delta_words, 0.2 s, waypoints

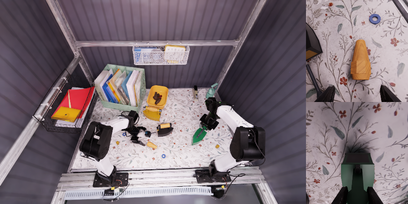R 356 781 406, 0 100 0, 72 0 -70, 24. L -57 832 338, 60 77 -21, -36 2 -93, 61. Camera 883, 0 78 63, 100 0 0

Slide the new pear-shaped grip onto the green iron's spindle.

R right 0 ccw 1 close 9 L up 3 near 6 tipnear 2 tipright 1 open 1
